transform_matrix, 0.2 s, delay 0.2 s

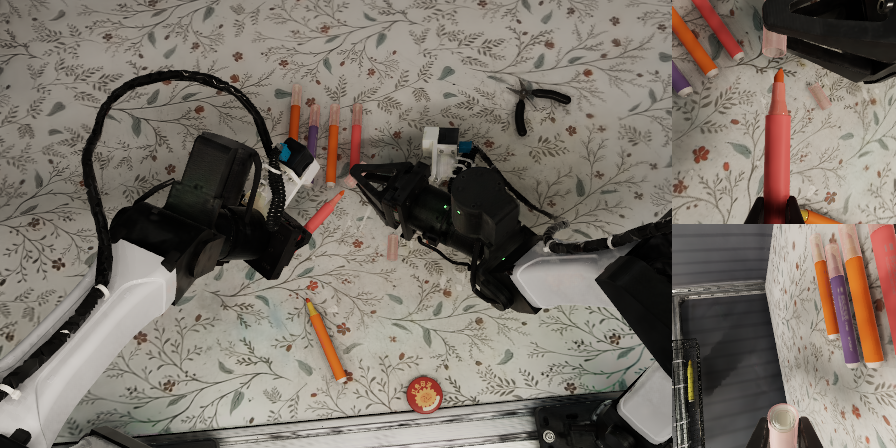R 342 -9 103, 61 75 -26, -19 -18 -96, 14. L 267 79 114, 17 -56 -81, -68 -66 32, 14. Camera 50 46 849, 30 -2 -96, -9 -100 -1
right matrix: 0.769 -0.194 0.609 0.342 -0.638 -0.181 0.748 -0.009 -0.035 -0.964 -0.263 0.103; gripper: 0.014
left matrix: 0.714 -0.680 0.166 0.267 -0.500 -0.661 -0.559 0.079 0.490 0.316 -0.812 0.114; gripper: 0.014

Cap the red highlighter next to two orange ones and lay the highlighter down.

right matrix: 0.770 -0.189 0.609 0.337 -0.637 -0.175 0.751 -0.008 -0.035 -0.966 -0.255 0.106; gripper: 0.000
left matrix: 0.714 -0.680 0.167 0.267 -0.500 -0.662 -0.558 0.079 0.490 0.314 -0.813 0.114; gripper: 0.000
